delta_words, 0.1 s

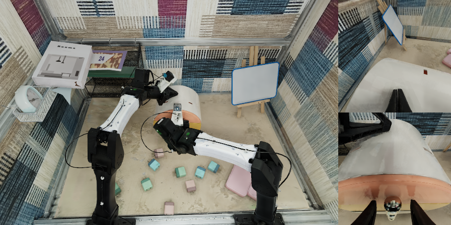R 40 675 505, 9 42 90, 100 -3 -8, 50. L 29 617 619, 87 36 32, 32 6 -94, 0. Camera 885, 0 77 63, 100 0 0

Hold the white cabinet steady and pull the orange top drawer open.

R left 3 down 3 near 1 tipnear 1 ccw 1 close 1 L down 19 near 7 tipnear 5 tipleft 2
